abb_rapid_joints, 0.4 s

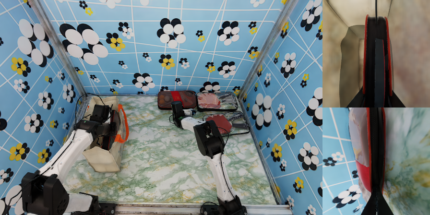R joints 23 143 99 9 20 102, 612 -109 21, 84 -1 -54, -54 -1 -84, 0. L joints -10 80 66 -46 -7 -12, 347 262 173, 51 3 -86, 5 -100 0, 25. Camera -101 -17 914, 63 1 -78, 2 -100 -1
T_ROB_R: MoveAbsJ [23.2,142.7,99.3,8.7,19.7,102.4], vmax, fine, tool0;
T_ROB_R: g_MoveTo 0.0;
T_ROB_L: MoveAbsJ [-10.2,79.8,66.0,-45.5,-7.0,-11.6], vmax, fine, tool0;
T_ROB_L: g_MoveTo 25.0;

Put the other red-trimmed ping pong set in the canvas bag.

T_ROB_R: MoveAbsJ [22.3,144.5,99.9,10.7,17.6,101.2], vmax, fine, tool0;
T_ROB_R: g_MoveTo 0.6;
T_ROB_L: MoveAbsJ [-9.7,78.9,55.9,-34.2,-6.8,-10.6], vmax, fine, tool0;
T_ROB_L: g_MoveTo 0.0;
